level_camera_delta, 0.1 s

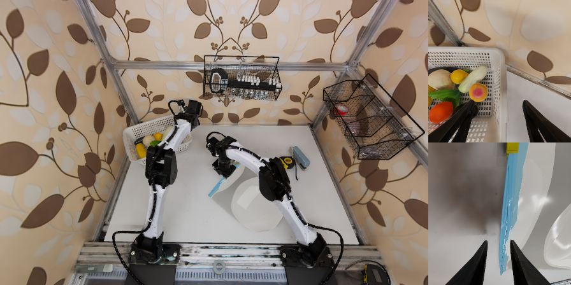R 47 860 482, 0 100 -1, 77 -1 -64, 36. L -161 723 729, -32 68 66, 90 0 44, 77. Camera 889, 0 78 63, 100 0 0

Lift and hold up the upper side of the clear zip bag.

R495504495501500501499 L500500500500500500500
